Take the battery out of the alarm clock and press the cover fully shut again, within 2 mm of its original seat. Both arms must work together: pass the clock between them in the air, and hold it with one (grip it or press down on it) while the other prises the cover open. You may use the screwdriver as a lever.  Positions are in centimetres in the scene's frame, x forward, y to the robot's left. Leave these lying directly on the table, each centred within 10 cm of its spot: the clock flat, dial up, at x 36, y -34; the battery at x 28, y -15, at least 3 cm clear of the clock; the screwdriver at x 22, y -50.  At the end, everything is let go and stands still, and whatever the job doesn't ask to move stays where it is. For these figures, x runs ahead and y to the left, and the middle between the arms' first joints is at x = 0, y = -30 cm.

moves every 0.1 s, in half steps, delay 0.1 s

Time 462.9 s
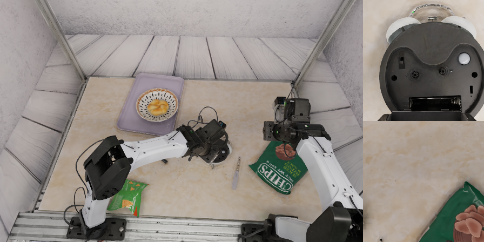C556 R576677355503583555600500495045 L520698345531589534572501430055

L498512498
L498512498
L498512498
L502502498500496500490
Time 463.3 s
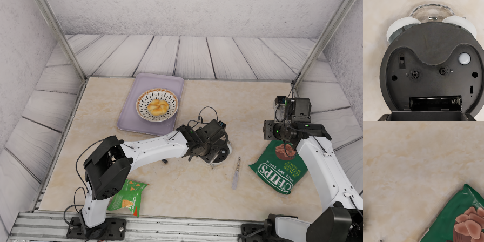C556 R576676355503583556600500496045 L520698345531589534572502430055

L508492497500494500490
L511494496500494500490
L513498496500492500490
L514500498500492500490
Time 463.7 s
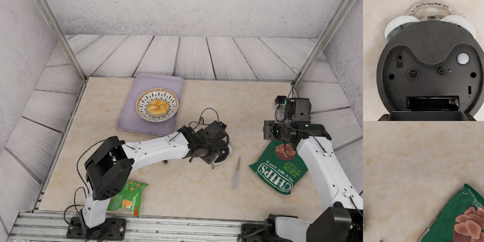C556 R576676355503583556600500496045 L521699344530589535573501432055

L508504501
L507506503
L505504505
L505502505
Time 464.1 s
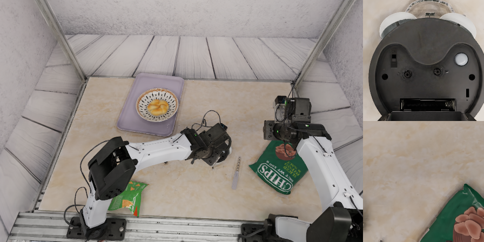C556 R577676355503583556600500496045 L521701343529589535575502434055

L505500503
L505498503
L503498504
L503498504
L503500504
L503498504
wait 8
L502498502
L502498502
hold
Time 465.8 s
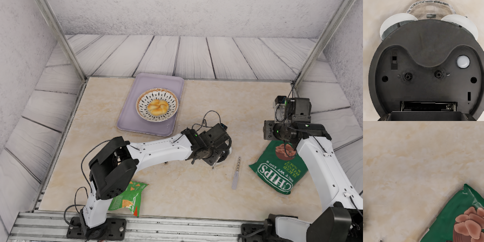C556 R577676355503583556600500496045 L522701344529589536575502434055

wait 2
L502504500
L500510500
L500510500
L498514498
L495518497
L493524495
